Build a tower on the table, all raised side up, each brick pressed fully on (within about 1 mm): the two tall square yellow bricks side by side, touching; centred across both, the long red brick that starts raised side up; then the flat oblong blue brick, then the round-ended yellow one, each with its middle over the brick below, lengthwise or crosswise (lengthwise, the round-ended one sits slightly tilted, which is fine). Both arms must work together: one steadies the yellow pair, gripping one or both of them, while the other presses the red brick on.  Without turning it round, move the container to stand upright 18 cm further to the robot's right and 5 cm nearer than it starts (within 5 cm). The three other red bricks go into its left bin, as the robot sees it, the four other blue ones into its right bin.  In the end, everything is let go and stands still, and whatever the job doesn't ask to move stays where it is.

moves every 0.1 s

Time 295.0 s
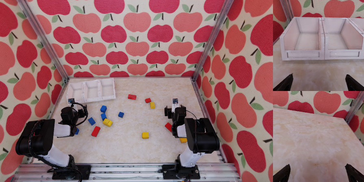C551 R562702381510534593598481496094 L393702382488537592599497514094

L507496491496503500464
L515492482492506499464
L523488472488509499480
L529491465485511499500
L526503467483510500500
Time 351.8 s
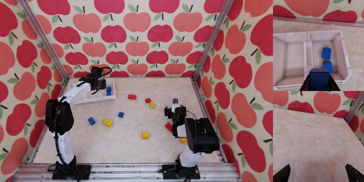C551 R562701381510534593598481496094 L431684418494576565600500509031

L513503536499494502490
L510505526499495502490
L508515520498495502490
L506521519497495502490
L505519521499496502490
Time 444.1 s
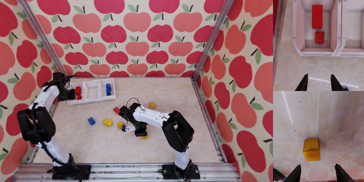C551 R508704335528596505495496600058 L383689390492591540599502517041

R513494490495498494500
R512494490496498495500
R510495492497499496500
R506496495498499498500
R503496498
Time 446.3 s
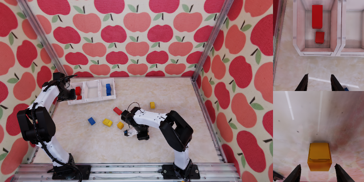C551 R511711333532595502491500600058 L383689390492591540599502517041

R496511502
R497510502
R497510501
R498508501
R499504501
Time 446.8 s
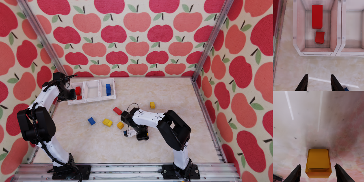C551 R510713333532595502491501600058 L383689390492591540599502517041

hold
hold
R500500500500500500460
R500500500500500500460
R500500500500500500476
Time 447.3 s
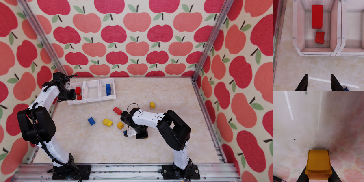C551 R510713333532595503491500600031 L383689390492591540599502517041

R500500500500500500486
R501500500500500500486
R500500500500500500486
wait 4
R500490500501501502490
R500479500503502503490
R498475500508504509490
R497472501513506514490
R496473501516508518490
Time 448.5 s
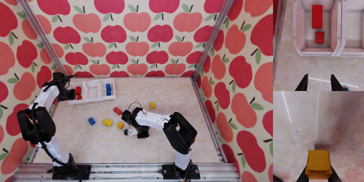C551 R511708333525596508493493600031 L383689390492591540599502517041

R493477503517509520490
R489480506518509522490
R486480507518509524490
R484479508519509525490
R482478509518509527490
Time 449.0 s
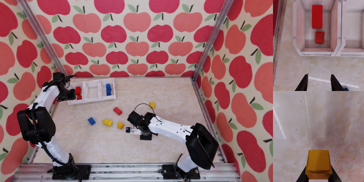C551 R511702331504597525505475597031 L383689390492591540599502517041

R481477509518509528490
R480476510517509528490
R478475509516509529490
R476473510516508530490
R475473509515508532490
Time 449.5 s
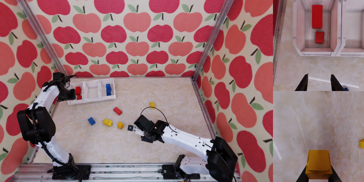C551 R509697331482589542522462590031 L383689390492591540599502517041

R473472509514507533490
R469472509513507534490
R466472509513506535490
R464475509512505536490
R463475510511504537490
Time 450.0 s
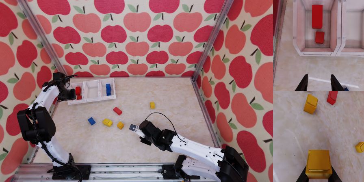C551 R504696331462575554539461583031 L383689390492591540599502517041

R462477511511504538490
R460476512511503539490
R460477512510502541490
R460476513510501542490
R461476514509500543490
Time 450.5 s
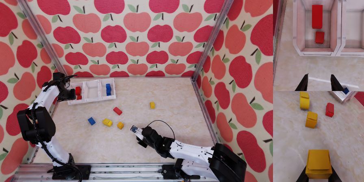C551 R498703332444559559553470580031 L383689390492591540599502517041

R462473515509499544490
R462469516508498546490
R462465517509497548490
R460467519507497542490
R459470520506497536490
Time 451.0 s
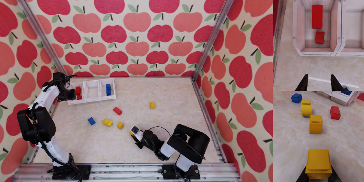C551 R490713335431543558559489580031 L383689390492591540599502517041

R464467518505498529490
R470471515503498519490
R476476513502498512490
R479485513500499508490
R483493510499499504490
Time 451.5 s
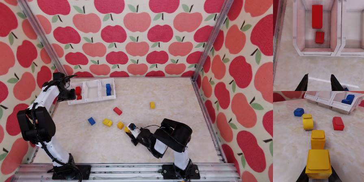C551 R482712339426535557559496580031 L383689390492591540599502517041

R488496508498499503490
R489495507499499504490
R488494508500499505490
R487493509501500506490
R487493509501500506490
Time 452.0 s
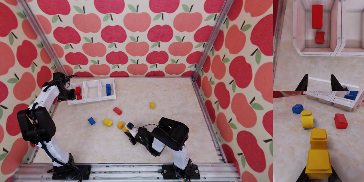C551 R480714341426537556559496581031 L383689390492591540599502517041

R489495508501500506490
R491496507501500505490
R493495505501500505490
R495495503500500504490
R496495503500500503490
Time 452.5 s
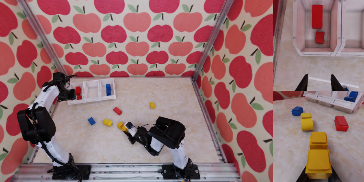C551 R478714342425535556559497580031 L383689390492591540599502517041

R496495503500500503490
R496495503500500503490
R496495503500500503490
R496495502
R497495502
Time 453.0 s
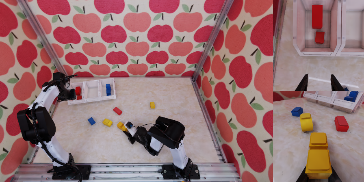C551 R478714342425535556560498580031 L383689390492591540599502517041

R498495501
R498495501
R498496501
R499496501
R499496501
R499496501
R499496501
R499496501
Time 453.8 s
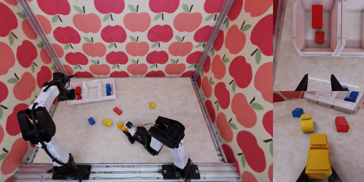C551 R477714342425534556559499581031 L383689390492591540599502517041

R499497501
R500498501
hold
hold
hold
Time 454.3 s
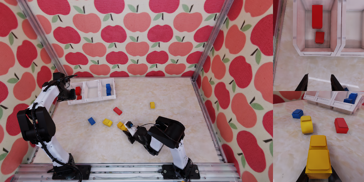C551 R477713343424533556559499580031 L383689390492591540599502517041

hold
R499501500
R498503501
R498503501
R498504501
R499503501
R499503500
R499503500
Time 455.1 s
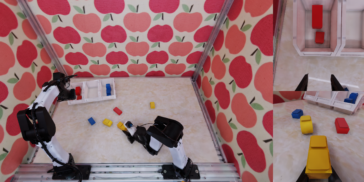C551 R477714343424533556559499580031 L383689390492591540599502517041

R500503500
R500502500
R500502500
R499502500
R499502501
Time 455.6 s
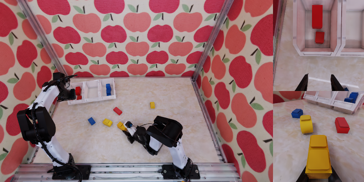C551 R476714343424533556559499580031 L383689390492591540599502517041

hold
R499501500
hold
R500501500
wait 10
R500502501
R499501501
hold
R499501501
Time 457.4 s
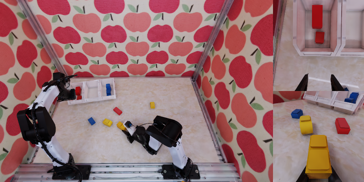C551 R476714344424533556559499580031 L383689390492591540599502517041

hold
hold
hold
hold
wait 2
L515498498498497496517
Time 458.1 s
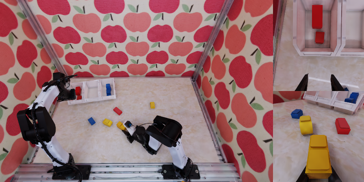C551 R475714344424533556559499580031 L383689390492591540598501517044

L530495496497495491517
L528495496497495492510
L532497495495493491500
L536500492493491489500
L541501492492489488500
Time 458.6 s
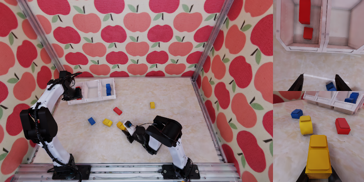C551 R475714344424533556559499580031 L395687390497593537597494523057

L547506491490489487500
L547510490489488487500
L544511489488487488500
L544511489487486489500
L544510489487486490500
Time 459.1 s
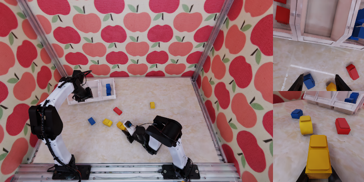C551 R475714344424533556559499580031 L414689388506596527593484534057

L544510489487486491500
L543512488486485492500
L542513488485485493500
L541514488485485494500
L541515486484485495500
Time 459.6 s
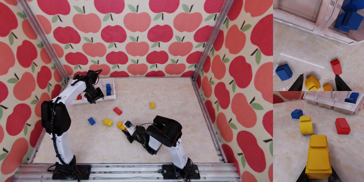C551 R475714344424533556559499580031 L432693387512598516586482548057

L541516486484485496500
L540516486484485497500
L539518486483485499500
L535519485483485500500
L530518485484486501500
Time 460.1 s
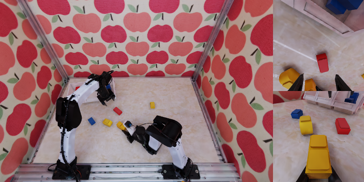C551 R475714344424533556559499580031 L449699385514599504578486561057

L522516484486488501500
L515514486488489502500
L511512488489491502500
L509512489490492503500
L507512489491494503500
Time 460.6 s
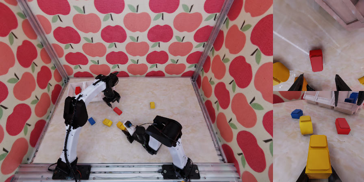C551 R475714344424533556559499580031 L457703384514599498571491570057

L505512488491495503500
L504510488491495503500
L504510490492496502500
L504510489492496502500
L503509489492497502500
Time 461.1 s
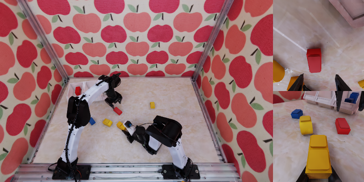C551 R475714344424533556559499580031 L460705384514599495568494573057

L501507489493498502500
L499506490494498502500
L497505489494498503500
L497505490494499503500
L497505490494499502500
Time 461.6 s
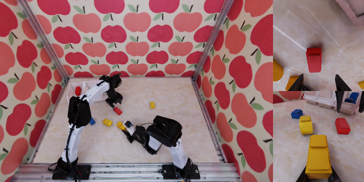C551 R475714344424533556559499580031 L460706383513599493567496574057

L498505491495499502500
L498503493496499501500
L499502496
L499502498
hold
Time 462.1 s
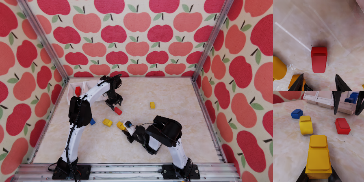C551 R475714344424533556559499580031 L459707381512599489567500575057

hold
L500498501
L500498501
L500498501
L500498501
hold
L500498501
L500498501
L500507501
L500514501
L500519500
L500517500
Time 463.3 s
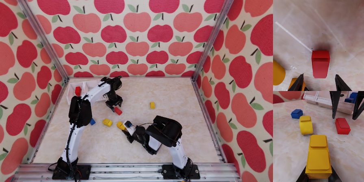C551 R475714344424533556559499580031 L459711380512599487567502575057

L501513502
L502511503
L501512502
L501512502
L501512502
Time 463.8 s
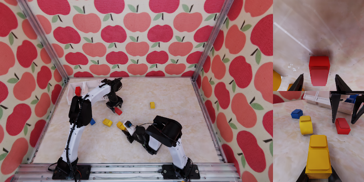C551 R475714344424533556559499580031 L460714381512599489567500575057

L501514501
L500513499
L499511499
L499509499
L499509499
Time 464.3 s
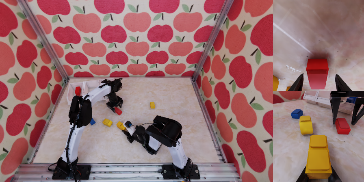C551 R475714344424533556559499580031 L460715381513599490567499575057

L499509498
L499509498
L499507498
L500505499
L500503500
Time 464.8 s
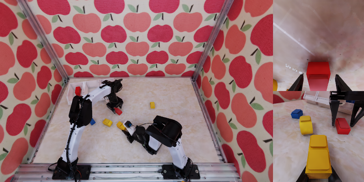C551 R475714344424533556559499580031 L460717381513599489567500575057

L500502500500500501460
L500501500500500501460
L500500500500500500475
L500499500500500500485
L500499499500500500485
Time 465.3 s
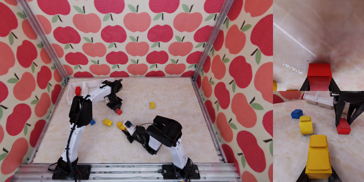C551 R475714344424533556559499580031 L460717381512599489567500575030

L500499500500500500485
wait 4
L500490499
L500481499
L500464489500499500490
L500449480501498500490
L500448466501497500490
L500446459502497499490
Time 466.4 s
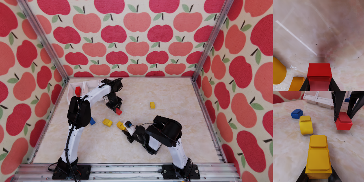C551 R475714344424533556559499580031 L460709375511599487566502575031

L500451456502496499490
L499465470502496498490
L503480470502496499490
L507491467501496499490
L509494464502496498490
